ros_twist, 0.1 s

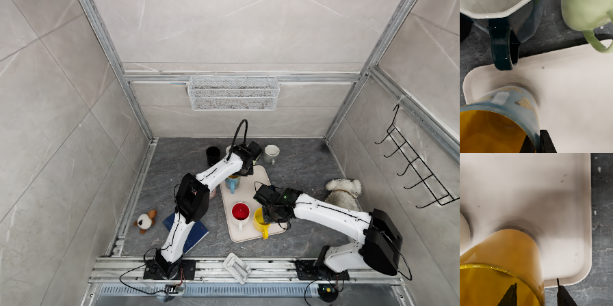R 186 -116 93, 21 -1 -98, 7 -100 3, 35. L 407 10 112, 37 1 -93, 0 -100 -1, 7. Camera -116 68 891, 64 0 -77, 0 -100 0

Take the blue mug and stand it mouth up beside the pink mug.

right_twist: {linear: {x: -0.001, y: 0.003, z: 0.000}, angular: {x: 0.00, y: 0.00, z: 0.00}}
right_gripper: {position: 0.034}
left_twist: {linear: {x: 0.000, y: 0.000, z: 0.000}, angular: {x: 0.00, y: 0.00, z: 0.00}}
left_gripper: {position: 0.000}
